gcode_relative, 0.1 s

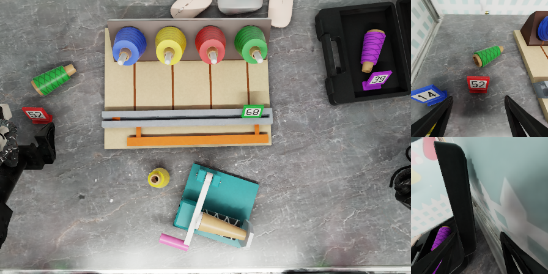R 430 -568 85, 95 -31 -6, -31 -86 -40, 71. L 359 353 61, 76 0 -65, 0 -100 0, 86. Camera 278 -4 719, 10 -3 -99, 0 -100 3

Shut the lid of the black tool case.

T1 G91 G1 X-0.1 Y0.3 Z0.6 A-0.1 B0.0 C0.1 S71.4
T2 G91 G1 X0.0 Y0.0 Z0.0 A0.0 B0.0 C0.0 S86.4
